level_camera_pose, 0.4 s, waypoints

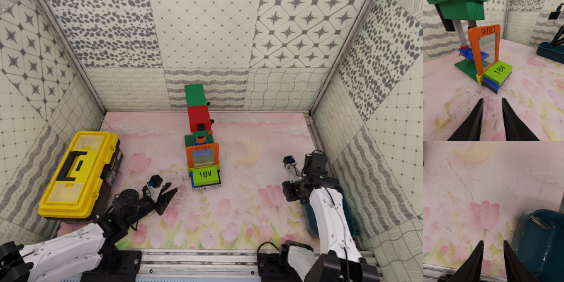R 288 760 344, -5 93 37, 97 -4 22, 34. L -152 752 348, 65 30 70, 73 0 -68, 31. Camera 883, 0 80 60, 100 0 0
R572690336495593537597496522034 L462688337565530570573500432031

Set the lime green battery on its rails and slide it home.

R581690332514597522599485507034 L462688337565530569573500432030
